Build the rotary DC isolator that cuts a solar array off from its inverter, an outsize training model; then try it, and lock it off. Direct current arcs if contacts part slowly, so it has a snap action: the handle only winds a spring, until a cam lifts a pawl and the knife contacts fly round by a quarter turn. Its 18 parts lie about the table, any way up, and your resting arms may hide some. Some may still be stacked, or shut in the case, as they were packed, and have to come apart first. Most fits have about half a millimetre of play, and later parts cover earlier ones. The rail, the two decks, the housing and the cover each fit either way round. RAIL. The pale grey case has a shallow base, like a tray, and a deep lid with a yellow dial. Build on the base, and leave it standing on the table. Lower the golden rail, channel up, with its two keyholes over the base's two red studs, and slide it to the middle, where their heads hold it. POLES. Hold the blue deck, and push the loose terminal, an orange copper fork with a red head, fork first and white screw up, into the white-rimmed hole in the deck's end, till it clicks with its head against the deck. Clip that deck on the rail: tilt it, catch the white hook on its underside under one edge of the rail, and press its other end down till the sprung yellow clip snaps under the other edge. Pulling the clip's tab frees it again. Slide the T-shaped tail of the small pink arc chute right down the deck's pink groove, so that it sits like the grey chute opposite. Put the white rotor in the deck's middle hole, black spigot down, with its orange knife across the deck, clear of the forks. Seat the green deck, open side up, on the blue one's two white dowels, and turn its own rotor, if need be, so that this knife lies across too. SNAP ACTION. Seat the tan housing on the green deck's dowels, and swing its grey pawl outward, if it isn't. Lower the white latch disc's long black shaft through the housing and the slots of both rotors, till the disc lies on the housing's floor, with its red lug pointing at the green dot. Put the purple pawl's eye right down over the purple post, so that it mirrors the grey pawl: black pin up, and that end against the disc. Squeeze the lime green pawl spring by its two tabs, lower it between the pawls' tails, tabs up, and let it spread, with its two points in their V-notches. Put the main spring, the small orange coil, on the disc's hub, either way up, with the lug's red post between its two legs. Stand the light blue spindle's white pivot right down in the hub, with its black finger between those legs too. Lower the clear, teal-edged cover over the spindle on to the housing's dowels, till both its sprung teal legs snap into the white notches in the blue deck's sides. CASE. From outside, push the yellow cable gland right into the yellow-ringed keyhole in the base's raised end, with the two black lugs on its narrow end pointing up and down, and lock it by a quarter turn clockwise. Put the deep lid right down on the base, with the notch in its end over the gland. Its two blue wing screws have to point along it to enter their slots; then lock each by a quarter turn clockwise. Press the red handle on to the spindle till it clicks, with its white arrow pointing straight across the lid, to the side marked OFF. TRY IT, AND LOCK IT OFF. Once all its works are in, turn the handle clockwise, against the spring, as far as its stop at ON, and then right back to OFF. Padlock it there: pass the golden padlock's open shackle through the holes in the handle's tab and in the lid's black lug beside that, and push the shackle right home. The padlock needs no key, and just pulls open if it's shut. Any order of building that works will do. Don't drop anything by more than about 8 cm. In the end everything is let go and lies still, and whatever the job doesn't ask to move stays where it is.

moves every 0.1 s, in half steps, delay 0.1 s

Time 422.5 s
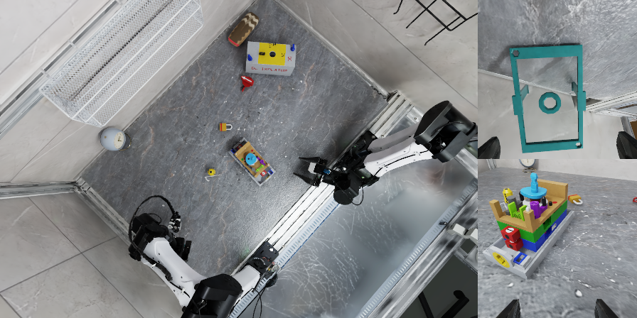C585 R556715262411532533534500594060 L442711179500581441600496495095

L480528491505504511500
L482522492505504509500
L480518491505502509500
L478512494505502511500
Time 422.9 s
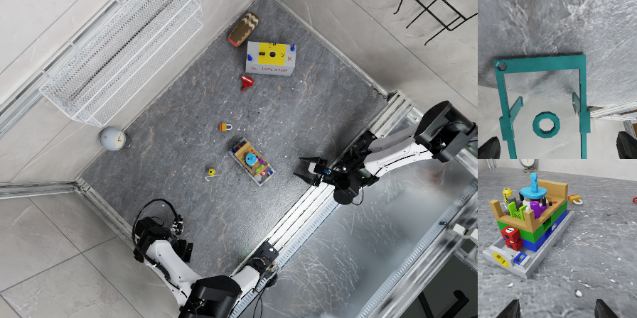C585 R556715262411532533534500594060 L442716176501581441600495494095

L482514492504502510500
L486508497505502509500
L484506498505502509500
L484504498505502509500
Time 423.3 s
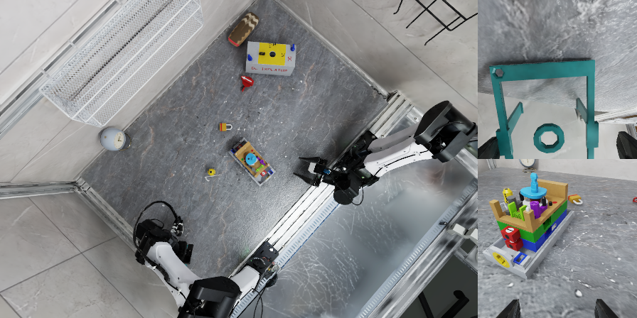C585 R556715262411532533534500594060 L442719175500581441600496494095

L487506495504502507500
L489506494504502507500
L487504498504502507500
L487500501504502507500
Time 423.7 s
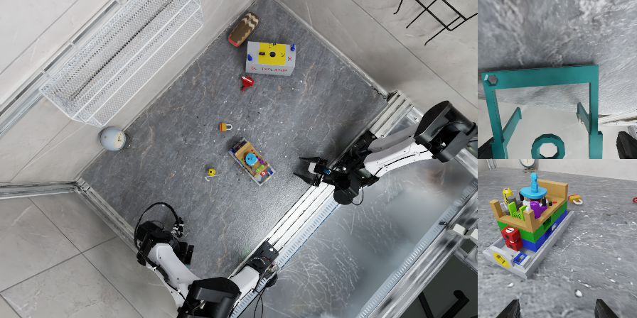C585 R556715262411532533534500594060 L442721173500581442600495494095

L486496502504500510500
L487494504503500509500
L487494504504500507500
L487492504504500507500
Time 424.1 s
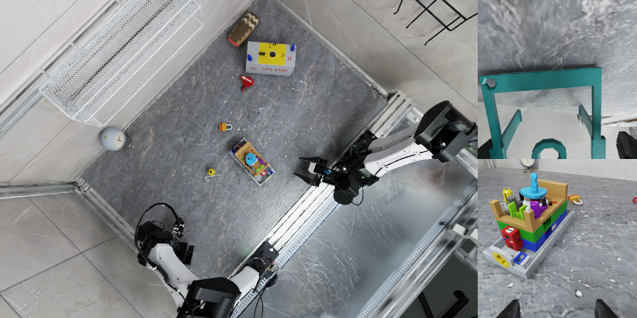C585 R556715262411532533534500594060 L442722173500581442600495494095

L487492504504500507500
L489492505504500507500
L490492504504500507500
L491492505503500506500
L494492503
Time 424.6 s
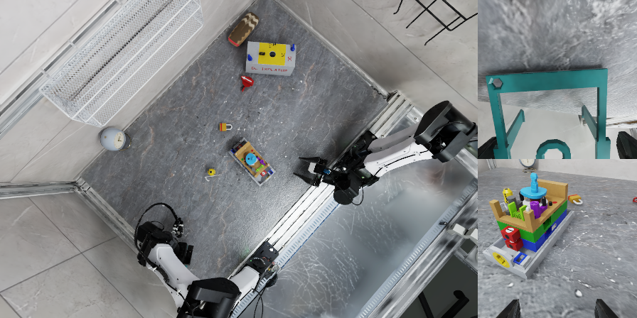C585 R556715262411532533534500594060 L441722173499582442600497494095

L496494501
L497494503
L497496503
L499498501
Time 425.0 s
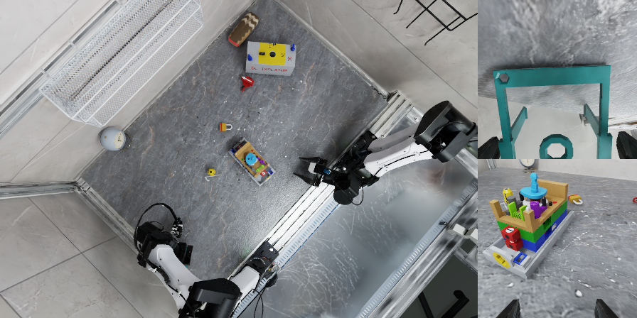C585 R556715262411532533534500594060 L441721173498582443600498494095

L499498501500500500460
L499500501500500500460
L500500500500500500460
L500500500500500500460
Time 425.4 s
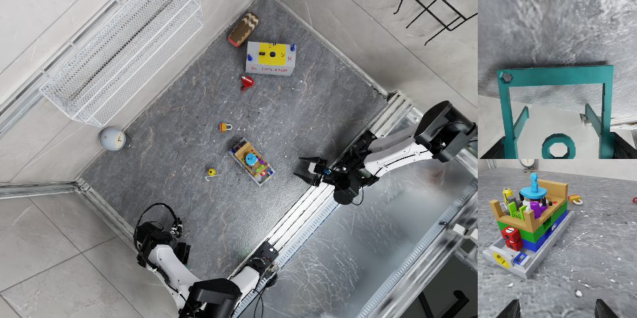C585 R556715262411532533534500594060 L441721173497582443600499494079

L500500500500500500460
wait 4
L511478506500500497490
L521456513499500493490
L526438525502496496490
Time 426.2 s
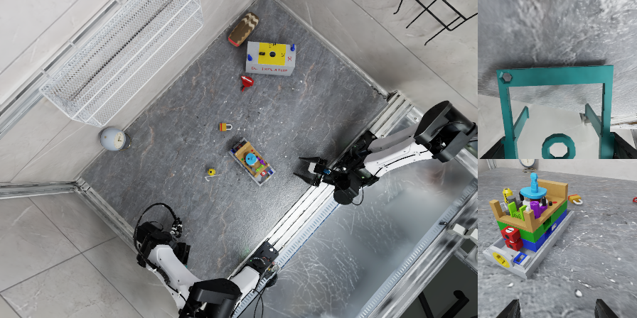C585 R556715262411532533534500594060 L440720173498582443600499494079

L532432533506494497490
L550444544511486497490
L565456551516480496490
L586462570521472499490
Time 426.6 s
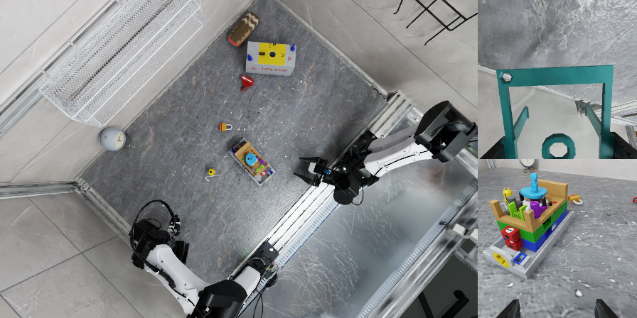C585 R556715262411532533534500594060 L442710179497584446600501495079

L598462586528466504490
L606458600534462507490
L609456603535458508490
L608458605537454507490
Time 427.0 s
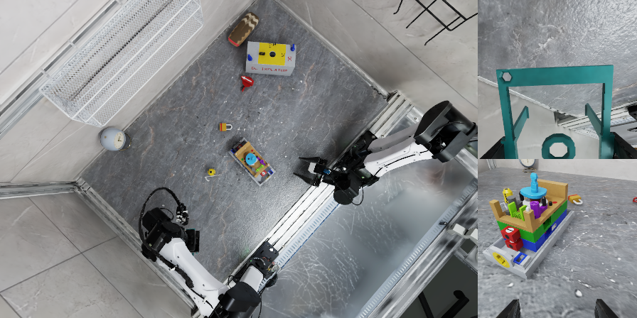C585 R556715262411532533534500594060 L455703193497591459600506506079

L608460605537452507490
L606460606538452505490
L606458609539452507490
L603458609539450507490
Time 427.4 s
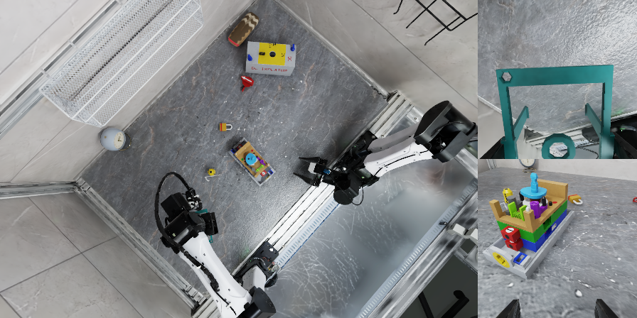C585 R556715262411532533534500594060 L469696210496597476597510523079

L600458609539450507490
L598458609539450507490
L593458610538452508490
L592460611538454508490
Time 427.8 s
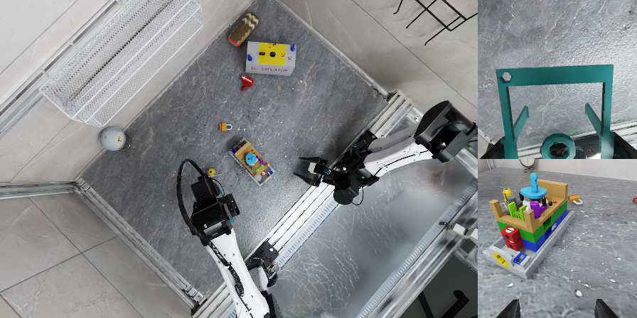C585 R556715262411532533534500594060 L485689226492599493591510540079

L587462616539454510490
L586472620535458508490
L583484625531462506490
L574500625524468505490
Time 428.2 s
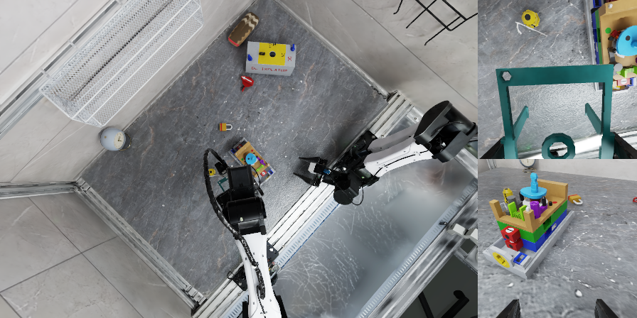C585 R556715262411532533534500594060 L502681242487599510584505554079

L569508622520472503490
L552512608518478502490
L541514596518482502490
L518528577516486502490
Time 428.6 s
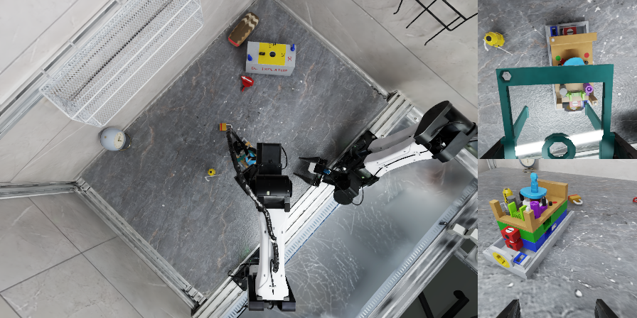C585 R556715262411532533534500594060 L513681258485597517579501562079

L500538569511488503490
L491546558508492503490
L489552549507494502490
L495554535504496502490
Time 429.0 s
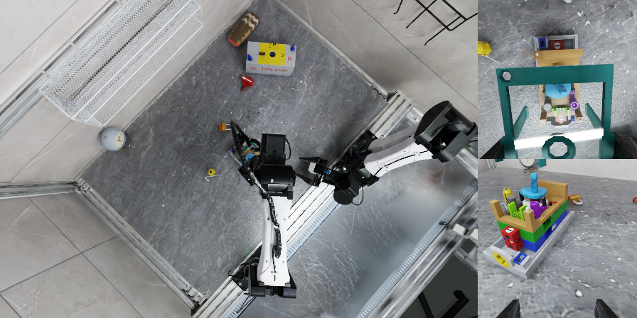C585 R556715262411532533534500594060 L514684265484597520576500565079

L494558520
L495546515
L495532518
L495516521
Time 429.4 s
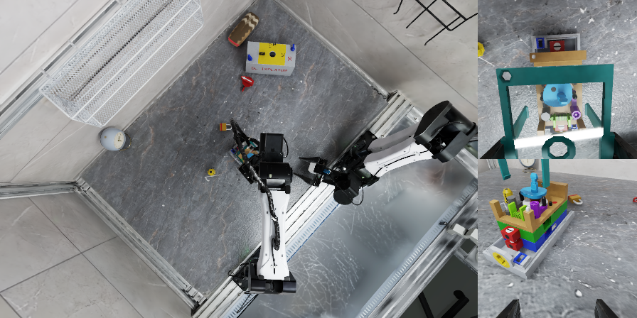C585 R556715262411532533534500594060 L514690265483597518576501565079

L495512521
L497514517
L495514515
L495514513
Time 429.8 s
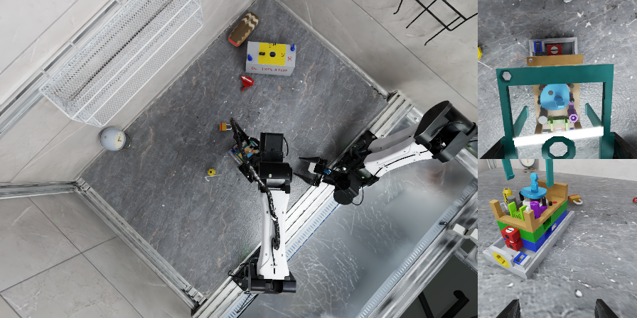C585 R556715262411532533534500594060 L514690267483596520576499565079

L497512508
L498510504
L500510503
L500508500
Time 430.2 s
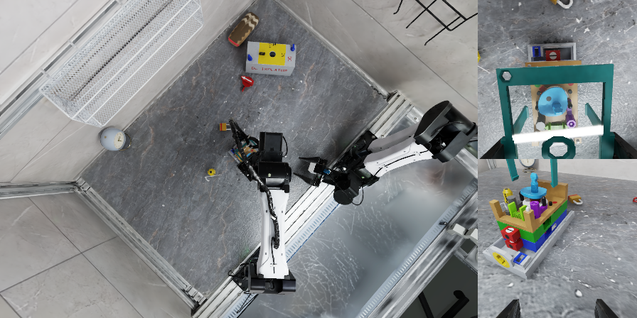C585 R556715262411532533534500594060 L514691268483596522575498566079

L501506499
hold
hold
hold
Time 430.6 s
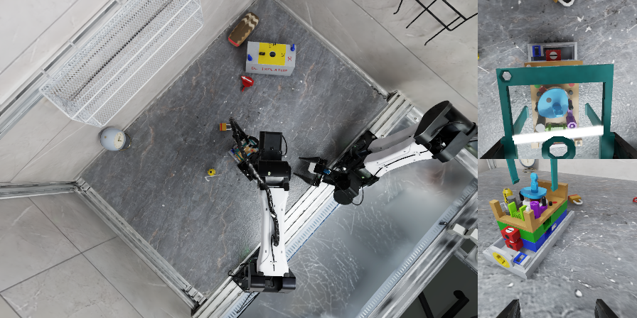C585 R556715262411532533534500594060 L514692268483596521575499566079

hold
L500506500
L500514503
L500522503
L501520504
L501516504
L501512504501502499490
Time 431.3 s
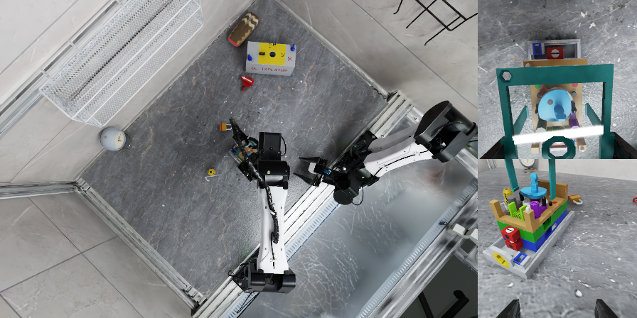C585 R556715262411532533534500594060 L514696267482597519575500566079

L500512503
L501514501
L501510501
hold
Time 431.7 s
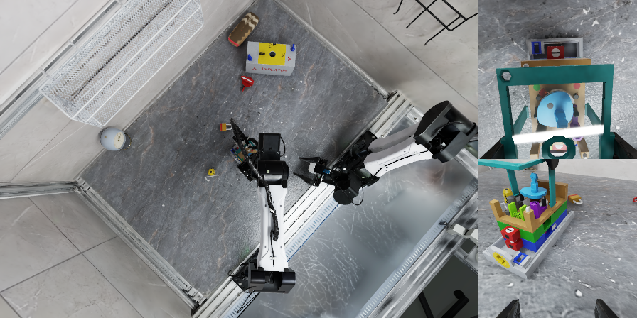C585 R556715262411532533534500594060 L513699267482597519575501566079

L500494506
L500494503
L501494501
L500494500
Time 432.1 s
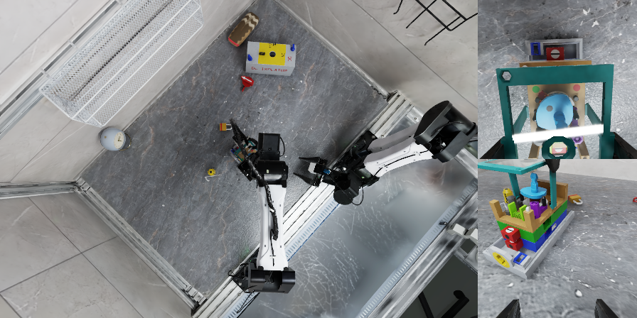C585 R556715262411532533534500594060 L513699268482596520575500566079

L501494499
L501494499
L503494500
L501494499
L501494499
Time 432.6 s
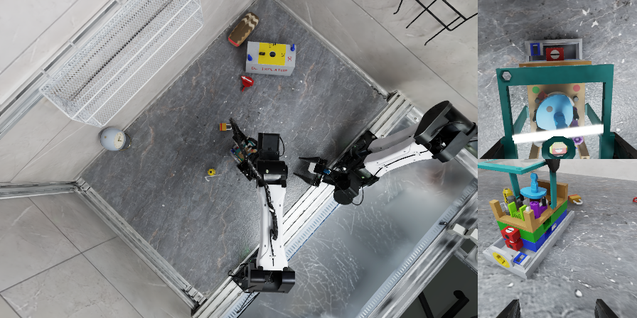C585 R556715262411532533534500594060 L513699268483597520575500566079

L501496499
L501496499
L500496500
L500502500
L500508500499500501490
L503514497497500503490
L504518499494500506490
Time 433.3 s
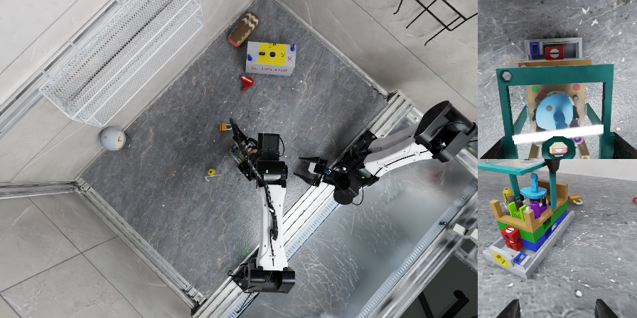C585 R556715262411532533534500594060 L513700268483597519575500566079

L506524500491500505490
L506526503491500508490
L504532504491498508490
L504538504490500507490
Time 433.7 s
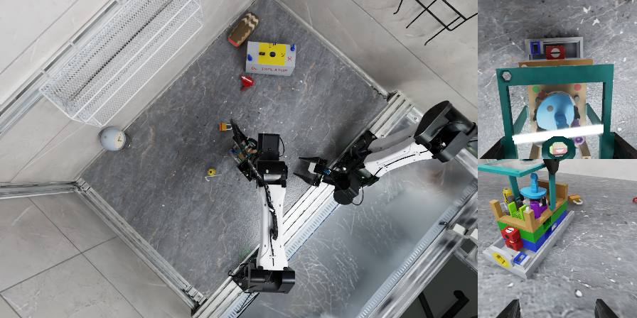C585 R556715262411532533534500594060 L514700267483597519576501566079

L503538503491498505490
L500540503491498505490
L500542500491498505490
L500546500491498505490
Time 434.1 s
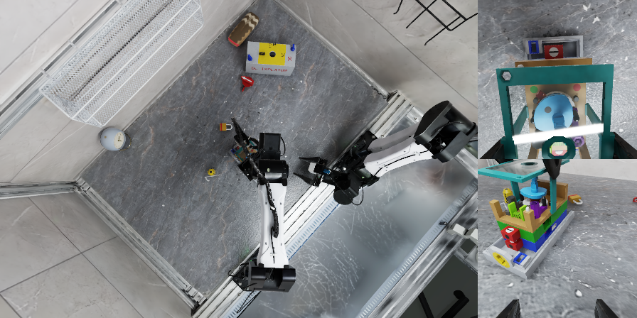C585 R556715262411532533534500594060 L514701268482597518576502565079

L500546500491498505490
L500544500491498505490
L500544497490498504490
L499544499490498504490
L500544497490498504490
L500544497490498504490
L499544499490498504490
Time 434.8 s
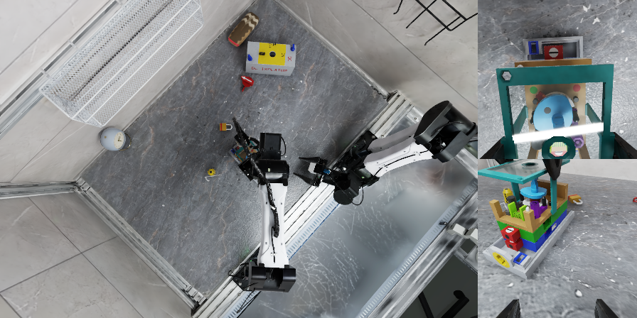C585 R556715262411532533534500594060 L514701268481596519576502565079

L500542497491498503490
L500542497491498503490
L500542497491498503490
L500542497490498501490
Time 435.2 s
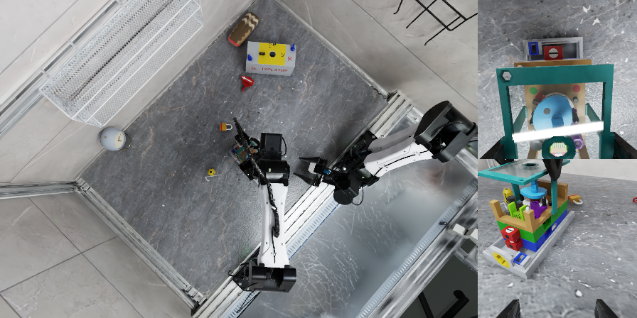C585 R556715262411532533534500594060 L514701268481596519576502565079

L500542497490498501490
L500542497490498501490
L501542499490500501490
L500542497490500501490
L502542496490500501490
L500500500500500500490
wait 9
L499504499497500500490
L496506498492500500490
L496506498489498500490
L496506501486498500490
L496508501486498500490
L494510500486500500490
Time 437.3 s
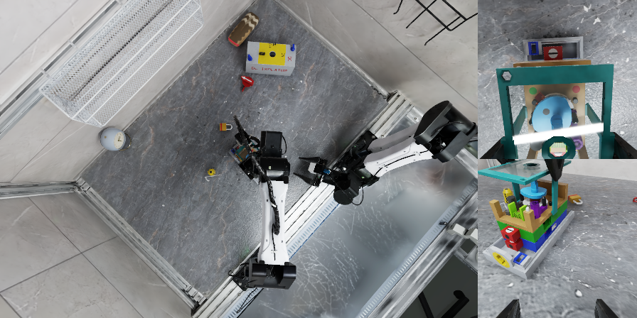C585 R556715262411532533534500594060 L514701268481597517576504565079

L494510503487500498490
L496510507489498500490
L496516504490498498490
L497522503493498498490
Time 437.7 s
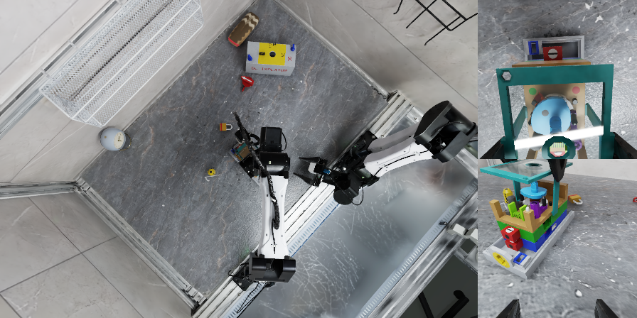C585 R556715262411532533534500594060 L514701269481597513576506565079

L496528501
L497534500
L497538500
L499542499
L500544497493500498490
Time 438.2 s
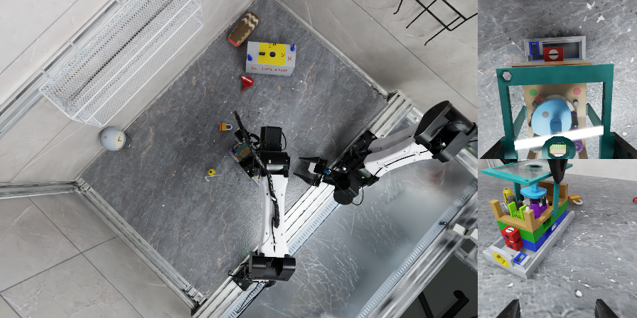C585 R556715262411532533534500594060 L514702269480597513576507565079

L502548496493500498490
L502548496492500497490
L502548496492500497490
L503548494489500497490
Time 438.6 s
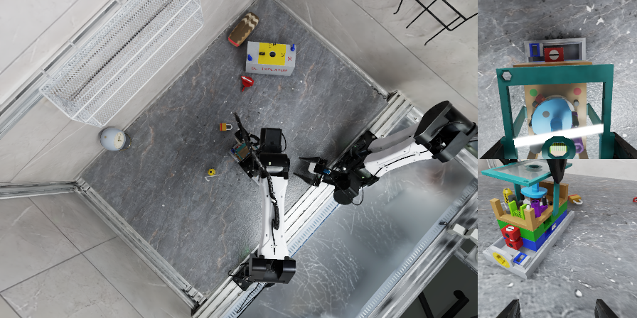C585 R556715262411532533534500594060 L514702269479597514575506565079

L503548494489500497490
L503548494489500497490
L502548496489500497490
L504548496489500497490
L504546496489500497490
L504546496489500497490
L504546496489500497490
L503546494489500497490
L504546496489500497490
L503546494489500497490
L503546494489500497490
L504546496489500497490
L500500500500500500490
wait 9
L500510500
L503516500
L503516500
L503522500
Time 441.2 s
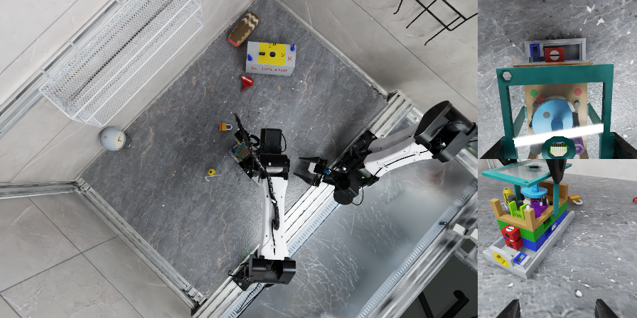C585 R556715262411532533534500594060 L514702269479597515575506565079

L501528499
L501532499
L503538497
L503536497
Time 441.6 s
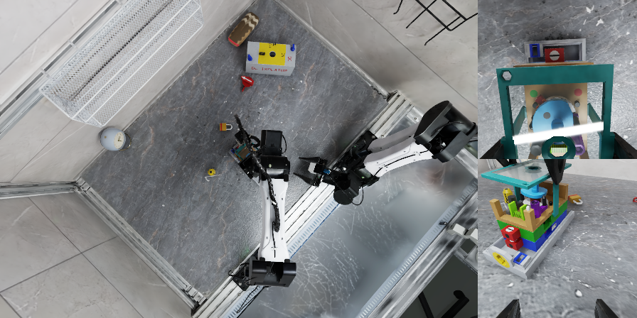C585 R556715262411532533534500594060 L514703269479596516575506565079

L501526499
L503524497
L503524497
L503524497
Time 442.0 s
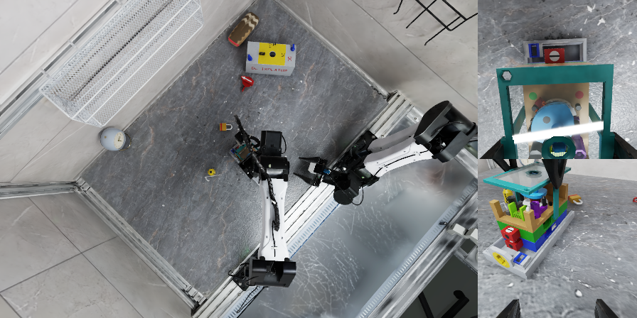C585 R556715262411532533534500594060 L514704269479596517575505566079

L503524497
L503518497
L503512497
L503510497
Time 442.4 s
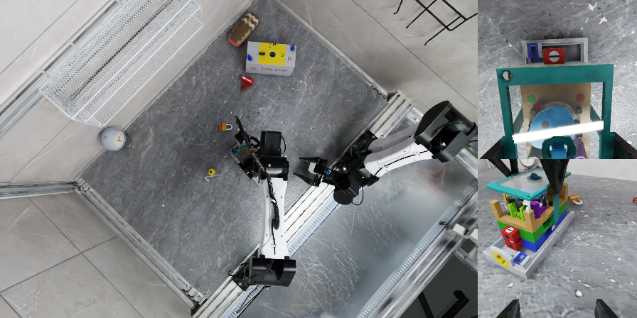C585 R556715262411532533534500594060 L514706269479596516575506566079

L502506496
L502504496
L502502496
hold
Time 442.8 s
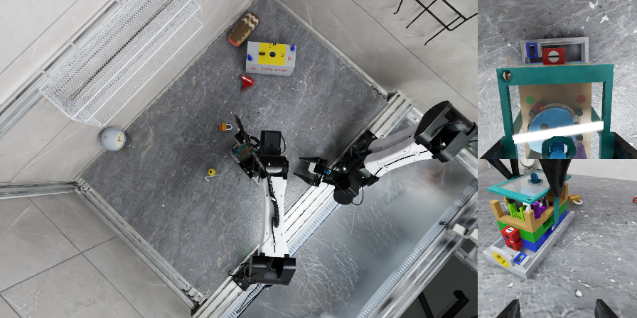C585 R556715262411532533534500594060 L514707269479596515575506566079

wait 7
L497500497501500499490
L496500498504500496490
L496502496506500494490
L496500496506500494490
L497492494507500496490
L496494493507500496490
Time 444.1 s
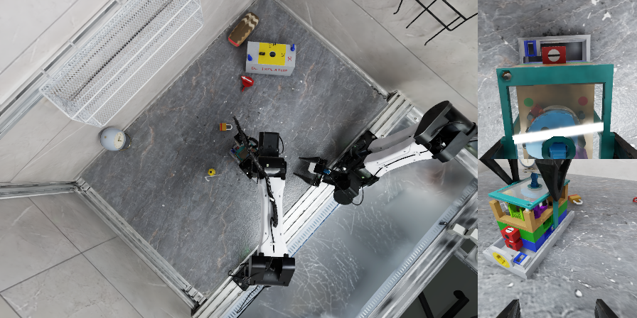C585 R556715262411532533534500594060 L514709268480597516575504566079

L496494493506500497490
L497494494
L496494496
L496494496
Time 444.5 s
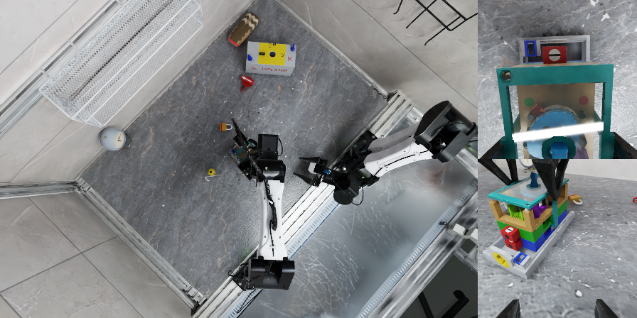C585 R556715262411532533534500594060 L513709268482597518575502566079

L496490496
L497490497
L497490497
L497490497
L497490497
L497490497
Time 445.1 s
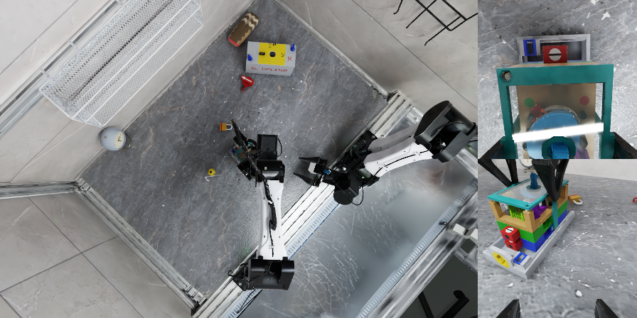C585 R556715262411532533534500594060 L513709268482597518575501566079

L497490497
L500490497
L500490497
L499490499
L500490500
L500490500
L500490500
L500492500
L500492500
L499492501
L499494501
L497494503
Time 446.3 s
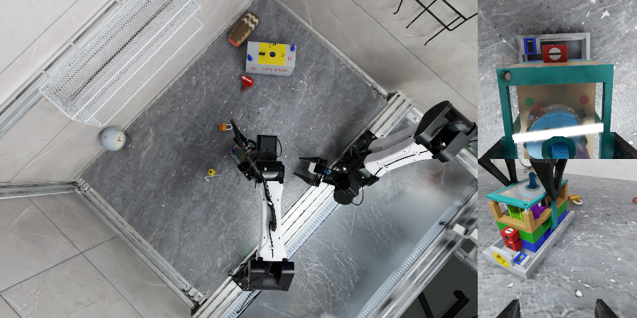C585 R556715262411532533534500594060 L513709267483597518575501566079

L498496504
L498496504
L498496504
L497496503
L498496504
L498496504
L498496504
L498496504
L498500504
L501504504504500502490
L501506504
L503510500
L503516500
L501520499
L500526497
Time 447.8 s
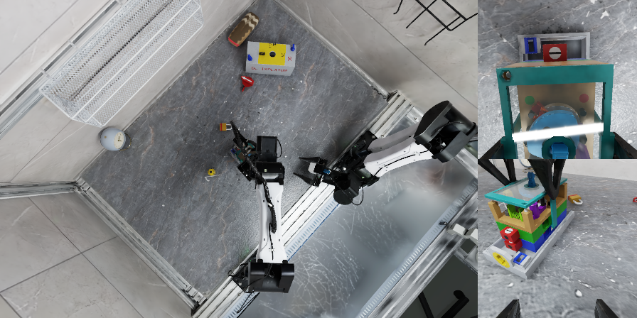C585 R556715262411532533534500594060 L513709267483597519575500566079

L500530497
L500530497
L500530497
L500530497
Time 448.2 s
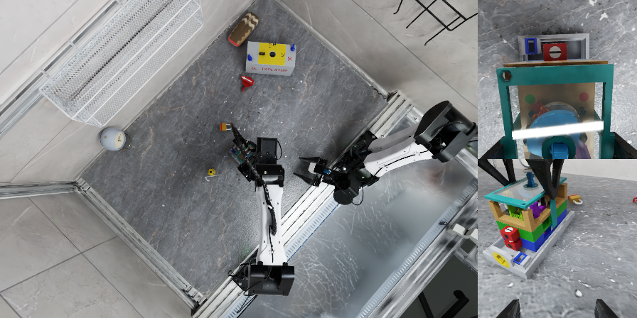C585 R556715262411532533534500594060 L513709267483596521575499566079

L500530497
L500530497
L500528497
L500526497
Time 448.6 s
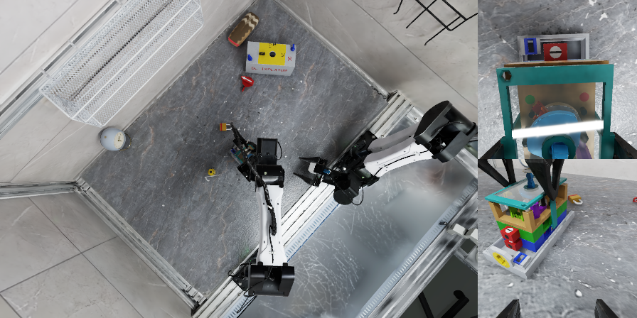C585 R556715262411532533534500594060 L513709267483596522575498566079

L500524497
L500522497
L500522497494500500490
L500520497494502500490
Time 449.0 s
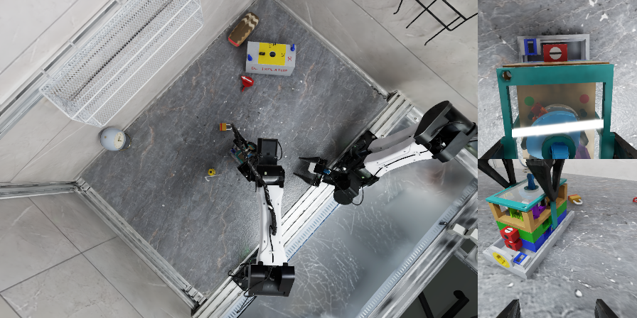C585 R556715262411532533534500594060 L513709267482596522575499566079

L502520496494502500490
L502520496494502500490
L502518496493500498490
L502518496493500498490
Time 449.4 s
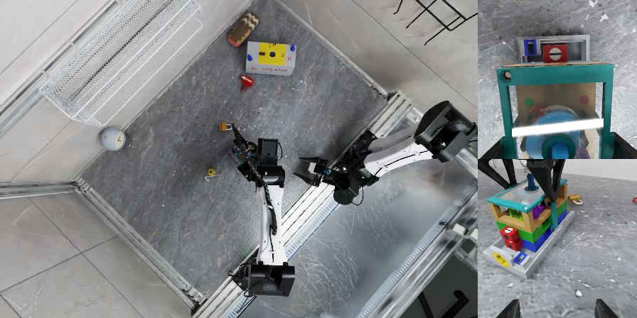C585 R556715262411532533534500594060 L513710267482596523575499566079

L503518497493502498490
L504518496493502498490
L504518496493502498490
L504518496493502498490
L502518496493500498490
L502518496493500498490
L503518497493502498490
L503520494492500497490
L500522494490500495490
L502524493487500495490
L502526493486500494490
L500526494486500494490
L500526494486500494490
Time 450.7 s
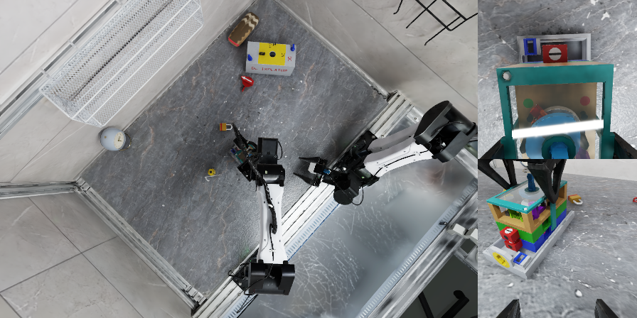C585 R556715262411532533534500594060 L513710267482596521575500566079

L502526493489500494490
L502526493489500494490
L502526493489500494490
L502526493489500494490
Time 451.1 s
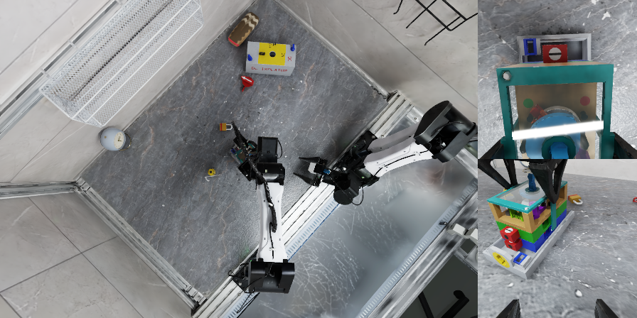C585 R556715262411532533534500594060 L513710267482596520575500566079

L502526493489500494490
L502526493489500494490
L502526493489500494490
L502526493489500494490
L502526493489500494490
L502526493489500494490
L502526493490500495490
L502526493490500495490
L502526493490500495490
L502526493490500495490
L502526493490500495490
L503518489492500497515
L503508486493500501515
L502488484492500500514
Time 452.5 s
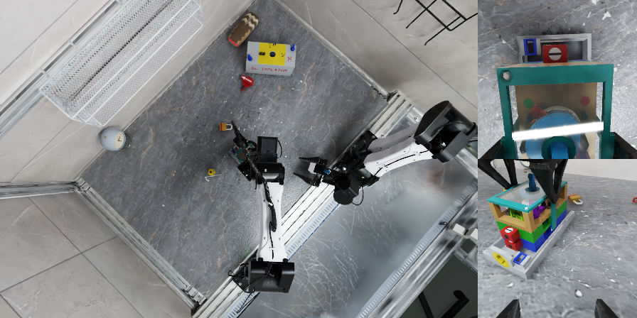C585 R556715262411532533534500594060 L513711267482597518575502566086

L503450497
L500418506
L503400511507500496500
L496408507506494492500
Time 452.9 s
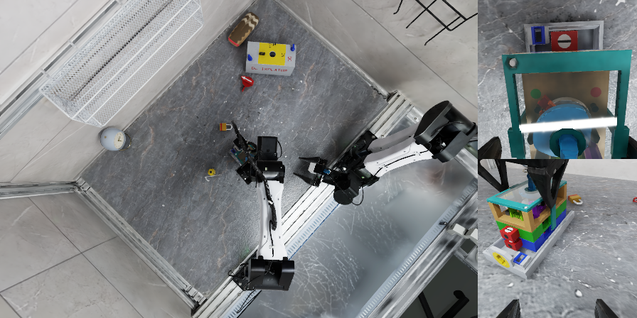C585 R556715262411532533534500594060 L513709265482597514575505566093

L490424501505488487500
L472448488496474476500
L459464481491462464500
L428478483490444454500
